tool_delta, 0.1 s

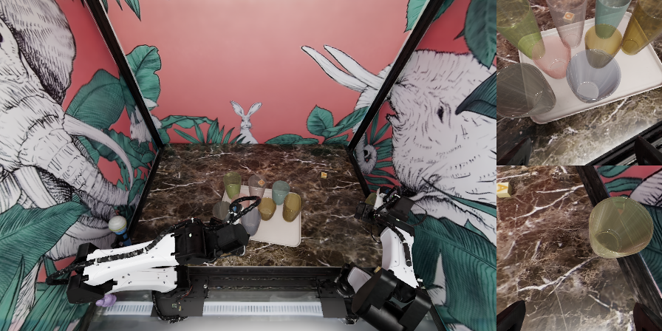R 506 751 375, 24 76 61, 93 -1 -36, 90. L -42 680 270, 29 74 60, 90 0 -44, 89. Camera 882, 1 77 63, 100 -1 0

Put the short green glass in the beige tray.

R510516509499501504501 L500500500500500500501
